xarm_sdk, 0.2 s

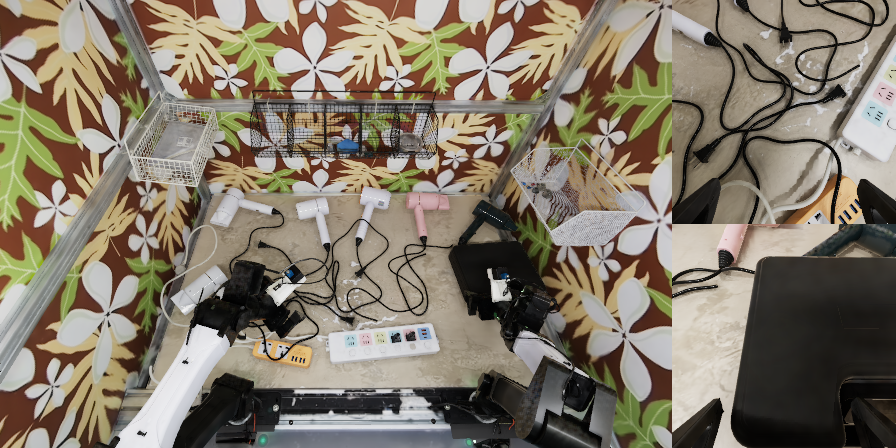R 285 -373 57, 81 6 -59, 8 -100 1, 95. L 210 181 155, 39 -48 -78, -77 -64 1, 95. Camera -108 68 887, 62 -1 -78, -1 -100 0
right.set_servo_cartesian([284.6, -372.9, 56.9, 179.3, -53.9, 5.3])
right.set_gripper_position(842)
left.set_servo_cartesian([210.0, 180.9, 154.9, 179.1, -38.6, -49.5])
left.set_gripper_position(848)

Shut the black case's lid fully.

right.set_servo_cartesian([276.0, -372.5, 73.3, 180.7, -54.4, 4.2])
right.set_gripper_position(849)
left.set_servo_cartesian([209.8, 180.7, 154.8, 179.1, -38.6, -49.6])
left.set_gripper_position(850)
